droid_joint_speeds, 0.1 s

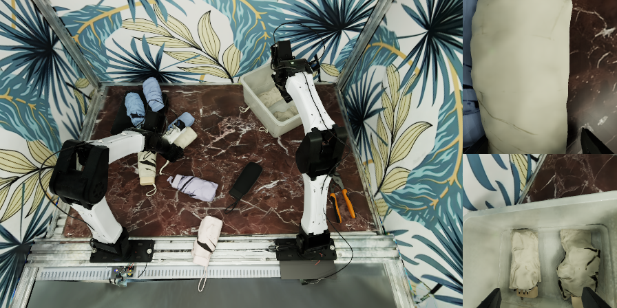R joints 11 126 129 -61 25 69, 543 -273 202, 53 -32 -79, -81 -48 -34, 70. L joints -15 106 61 -21 10 23, 381 169 17, 32 -28 -91, -65 -76 1, 73. Camera -98 -43 881, 47 -2 -88, -1 -100 1

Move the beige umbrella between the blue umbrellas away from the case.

[0.00, 0.00, 0.00, 0.00, 0.00, 0.00, 0.26, 0.00, 0.01, 0.01, 0.00, 0.00, 0.00, 0.22]
